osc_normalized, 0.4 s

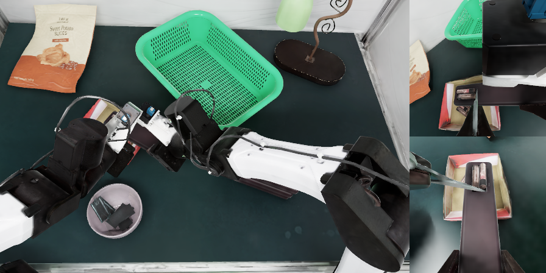R 315 78 79, 37 61 -70, 86 -52 0, 47. L 309 151 146, 81 -21 -55, -47 -79 -39, 4. Camera -7 6 728, 47 -5 -88, -1 -100 5

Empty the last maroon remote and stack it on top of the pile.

[-0.001, 0.004, 0.006, 0.000, 0.000, 0.000, 0.97, 0.030, -0.004, 0.047, -0.109, 0.147, 0.019, 1.00]
